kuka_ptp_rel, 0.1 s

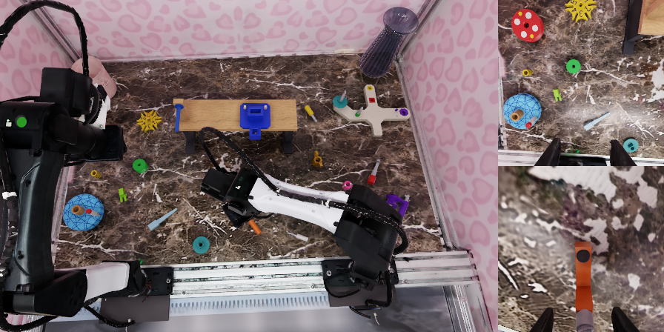R joints 61 109 77 -57 2 28, 172 1 53, 2 1 -100, 55 -83 0, 50. L joints -4 84 100 -89 -2 -4, 279 286 277, 28 1 -96, 0 -100 -1, 41. Camera 5 -2 879, 34 -1 -94, -4 -100 0

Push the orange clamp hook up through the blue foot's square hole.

R: PTP_REL {A1 -0.05, A2 0.07, A3 -0.24, A4 0.26, A5 0.00, A6 -0.06}
R: GRIP(49.2)
L: GRIP(40.0)
